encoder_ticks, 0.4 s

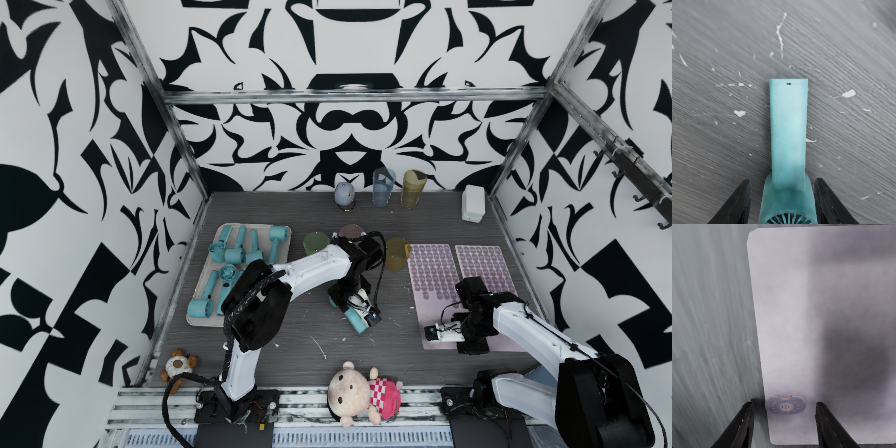R joints 8 67 29 -52 1 -83, 147 -286 18, 0 0 -100, 100 1 0, 41. L joints -48 113 87 -62 5 98, 243 18 65, -6 -8 -100, -56 83 -3, 44. Camera -119 66 887, 62 -1 -78, -1 -100 0
2142,2805,2376,1460,2054,1105,41,1502,3337,3037,1345,2109,3168,44

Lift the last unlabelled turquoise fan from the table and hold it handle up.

2142,2805,2376,1460,2054,1105,41,1498,3360,2971,1433,2113,3164,44
